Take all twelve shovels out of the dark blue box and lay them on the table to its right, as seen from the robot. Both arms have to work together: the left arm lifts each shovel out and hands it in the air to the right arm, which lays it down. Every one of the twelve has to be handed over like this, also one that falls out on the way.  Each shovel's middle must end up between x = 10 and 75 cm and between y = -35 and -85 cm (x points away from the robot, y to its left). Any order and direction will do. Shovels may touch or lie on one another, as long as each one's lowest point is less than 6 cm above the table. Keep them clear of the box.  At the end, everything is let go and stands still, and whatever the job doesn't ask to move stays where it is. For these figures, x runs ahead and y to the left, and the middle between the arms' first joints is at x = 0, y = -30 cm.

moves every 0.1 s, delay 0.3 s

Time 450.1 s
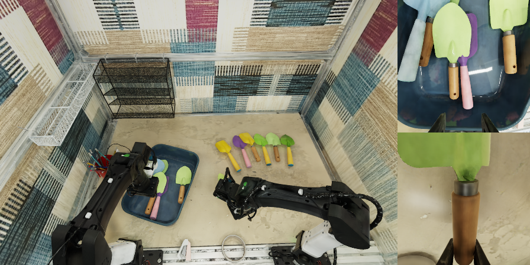C549 R545707322514597518591480537023 L454690331508600503598493481043

R517510500502502492490 L493503489494500505500
R517510500502502492490 L493503489494500505500
R517510500502501492490 L494503490494499504500
R517509499502501492490 L496502492495499502500
R518505499502501492490 L498502495496500501500
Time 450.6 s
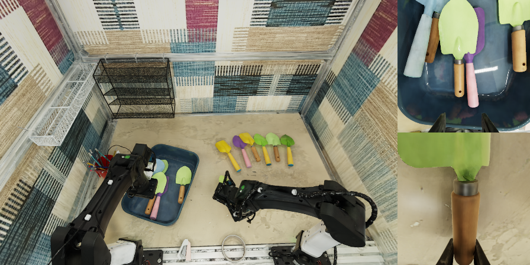C549 R546711322516597519591478536023 L452690330503600503598498481043

R517502499502501492490 L500502498
R517501499501501492490
R518501499501501492490
R519501499501501491490
R517501498501501492490
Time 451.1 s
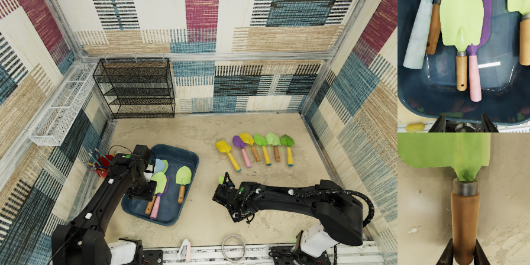C549 R546714322515597520591478536023 L451691327500600498598500481043

R514500498500501493490
R509499498500501496490
R505499499
hold
hold
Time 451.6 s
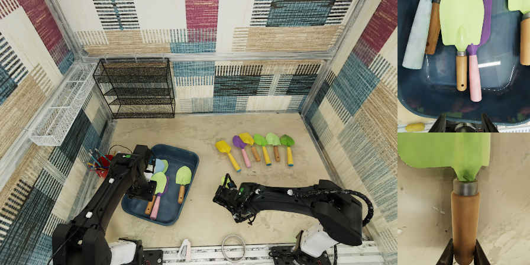C549 R550714322521595521590472535023 L451691327500600497598500481043

hold
hold
R499500500500500501520 L493510501500499493487
R499500500500500501520 L486522501498499486487
R498499500500500501517 L487535499498499484487
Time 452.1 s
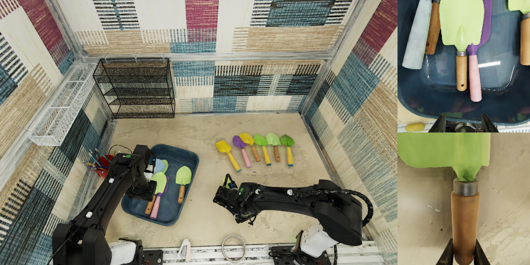C549 R551714322523595521589471534023 L451691327500600497598500481043

R498498500 L495541499498502485494
R497492498 L506541502501505489500
R495487497 L510536506504504493500
R494483497 L509531507505502496500
R493484499 L506519508505501497500
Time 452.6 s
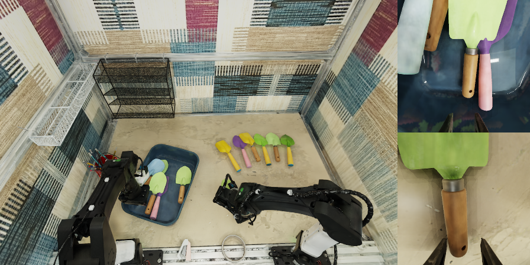C549 R551714322523595521589471534041 L446701325512599492598487486026

R493481498 L504510507504501497500
R493480497 L504504506503500498500
R492479497 L504503502
R493480498 L503503500
R495482497 L503503498
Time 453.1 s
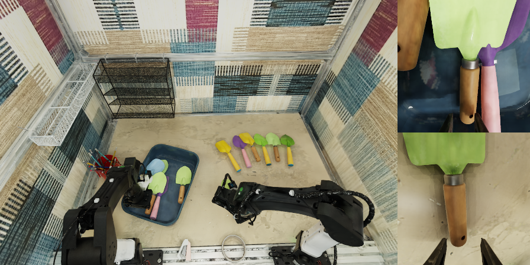C549 R550711321525595520589470534041 L447710326515599494597484483026

R495483497 L503502498
R494484497 L502501498
R494484497
R495485498
R495488498
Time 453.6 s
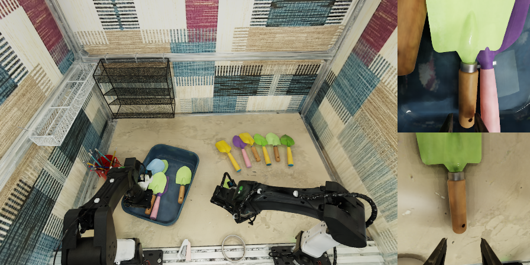C549 R549706320525595521589469534041 L448711327516599495597483483026

R495490499
R495492499
R495492500
R494492500
R494492500
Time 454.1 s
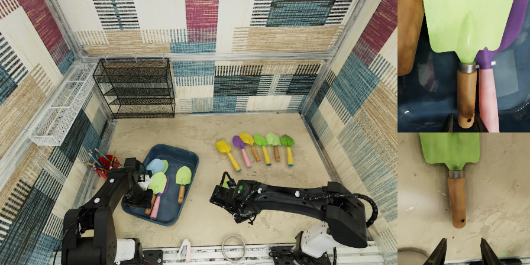C549 R549704319525595521589469534041 L448711327517598495597483483026

R495493500
R497496499
R499499498
R500501498
hold
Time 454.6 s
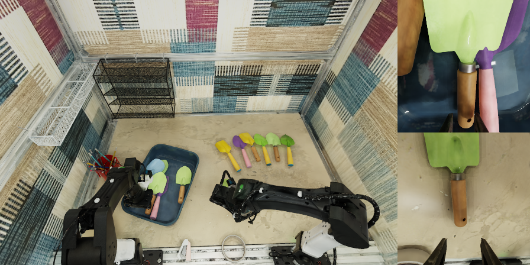C549 R548702320523595522589471534041 L448711327517598495597483483026

hold
hold
hold
L501504500
L501508499
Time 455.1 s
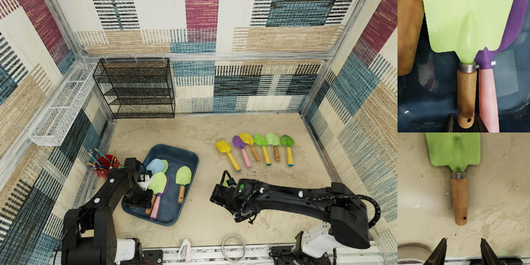C549 R548702319523595521589471534041 L448711326517598495597483483026

L501508500
L501508502
L501508504
L501510503
L501511503
L501508504
L500505505
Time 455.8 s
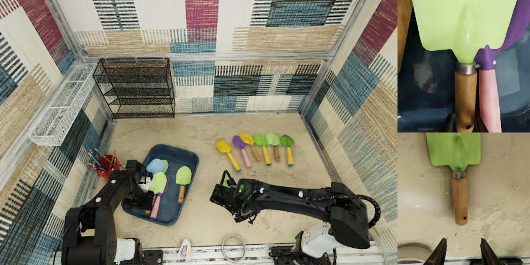C549 R547702319523595521589471534041 L449713325517598494597482483026

L500502505
L500501503
L499501502
L499501502
L499501502
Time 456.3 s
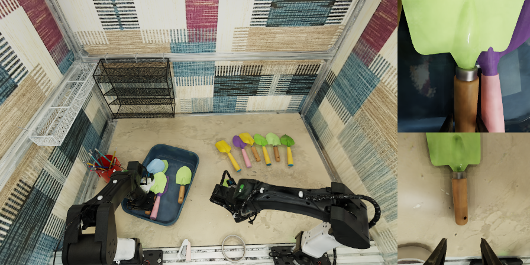C549 R547702319523595521589471534041 L449716326517598494597483483026

hold
hold
hold
hold
R499487506499500503500 L500500501500501500474
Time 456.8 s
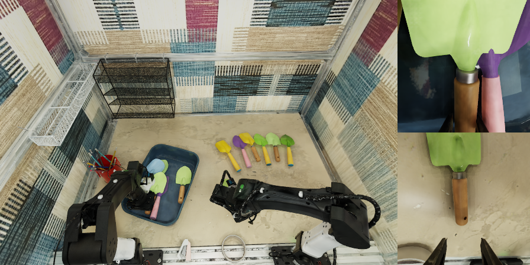C549 R547702319522595521589471534041 L449716326517598495597483483026

R498474511499500507500 L500499501500501500474
R495469520498500514500 L500499501500500500478
R493469528497501518500 L500499501500500500478
R492477531496499521505 L500496503500500500478
R487482532495497523505 L501492505
R483483533496496525505 L501483507
